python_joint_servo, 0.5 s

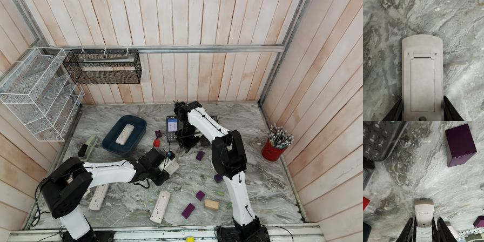R joints 27 128 115 -80 -11 75, 361 -85 88, -14 15 -98, -74 -67 0, 32. L joints -47 101 52 -13 0 0, 267 16 17, 32 -35 -88, -74 -67 0, 48. Camera -138 -68 891, 64 -1 -77, -2 -100 -1
right.servo_j([0.473, 2.228, 2.003, -1.395, -0.190, 1.300])
right.gripper.move(0.032)
left.servo_j([-0.821, 1.761, 0.915, -0.221, 0.001, 0.001])
left.gripper.move(0.048)

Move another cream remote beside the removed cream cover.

right.gripper.move(0.027)
left.servo_j([-0.821, 1.761, 0.908, -0.216, 0.003, 0.001])
left.gripper.move(0.060)
